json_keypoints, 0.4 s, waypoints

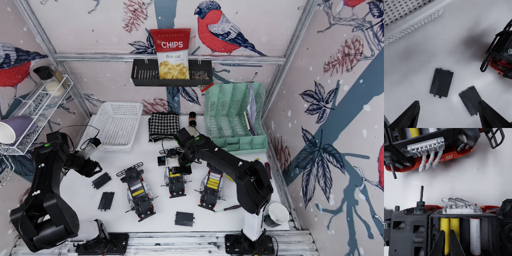R 265 22 131, -9 49 -87, 98 19 1, 4. L 272 379 159, 33 -21 -92, -49 -87 2, 70. Camera -117 -41 903, 64 -2 -77, 1 -100 3
{"right": {"points": [275.8, -36.9, 234.8, 253.0, 19.5, 130.6, 276.7, 24.1, 130.8]}, "left": {"points": [232.8, 403.8, 269.6, 250.1, 340.2, 159.8, 294.4, 418.1, 158.1]}}

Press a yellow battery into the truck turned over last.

{"right": {"points": [275.5, -41.0, 214.4, 251.9, 10.7, 108.0, 275.1, 14.8, 107.5]}, "left": {"points": [232.8, 403.8, 269.6, 250.0, 340.0, 159.8, 294.5, 418.2, 158.1]}}
